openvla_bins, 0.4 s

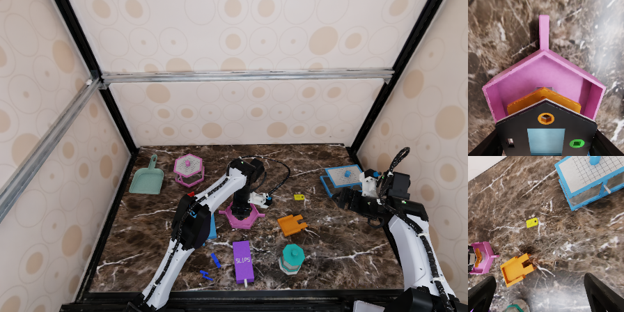R 388 157 812, -21 7 97, 92 36 18, 93. L 29 213 958, -2 68 73, -8 73 -68, 80. Camera 907, -1 -67 -74

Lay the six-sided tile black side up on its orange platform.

128 128 128 128 128 128 255 128 131 132 129 128 128 103
